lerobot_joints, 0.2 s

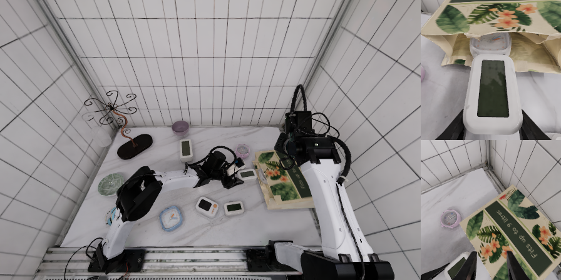R joints 0 76 90 -64 20 23, 329 -363 315, 60 -35 -72, -50 -87 0, 33. L joints -51 129 88 6 26 12, 320 -201 84, 12 -85 -51, -98 -19 8, 53. Camera -54 -59 800, 65 0 -76, 0 -100 0
{"right_j1.pos": 0.5, "right_j2.pos": 75.9, "right_j3.pos": 90.2, "right_j4.pos": -64.1, "right_j5.pos": 20.5, "right_j6.pos": 22.9, "right_grip.pos": 36, "left_j1.pos": -50.9, "left_j2.pos": 128.7, "left_j3.pos": 87.7, "left_j4.pos": 6.2, "left_j5.pos": 26.0, "left_j6.pos": 11.8, "left_grip.pos": 58}

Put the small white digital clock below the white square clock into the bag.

{"right_j1.pos": 0.5, "right_j2.pos": 75.9, "right_j3.pos": 90.2, "right_j4.pos": -64.1, "right_j5.pos": 20.5, "right_j6.pos": 22.9, "right_grip.pos": 36, "left_j1.pos": -51.8, "left_j2.pos": 129.7, "left_j3.pos": 90.3, "left_j4.pos": 4.9, "left_j5.pos": 25.4, "left_j6.pos": 10.6, "left_grip.pos": 39}
